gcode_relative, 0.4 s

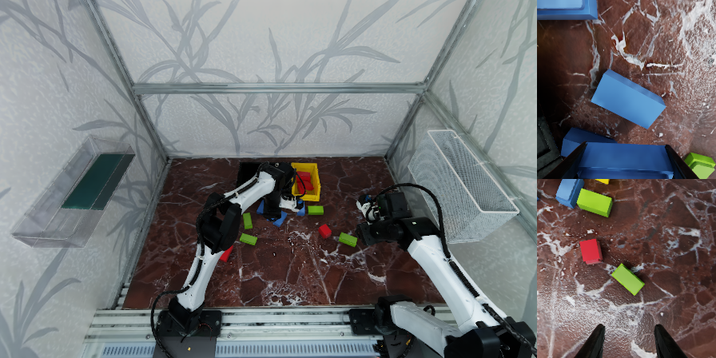R 245 -270 158, 43 10 -89, 28 -96 3, 41. L 379 34 62, 3 -2 -100, -100 8 -3, 63. Camera -122 55 884, 64 0 -77, -1 -100 0

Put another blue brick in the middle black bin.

T1 G91 G1 X-3.0 Y-1.0 Z-13.6 A-0.2 B0.1 C-0.2 S39.8
T2 G91 G1 X107.0 Y-22.5 Z37.4 A-10.2 B-18.9 C5.5 S22.2
